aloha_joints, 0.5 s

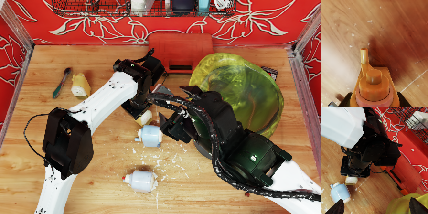R joints 48 74 71 -28 12 -22, 297 -38 315, 73 48 -48, 67 -61 42, 76. L joints -33 136 119 -72 -8 -81, 403 75 61, 9 9 -99, 76 -65 1, 45. Camera 12 -24 838, 46 3 -89, 2 -100 -2
[-0.573, 2.367, 2.075, -1.258, -0.133, -1.420, 0.49, 0.834, 1.285, 1.236, -0.480, 0.213, -0.381, 0.82]

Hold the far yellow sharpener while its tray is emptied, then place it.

[-0.571, 2.374, 2.159, -1.344, -0.128, -1.419, 0.00, 0.857, 1.318, 1.269, -0.501, 0.220, -0.392, 0.82]
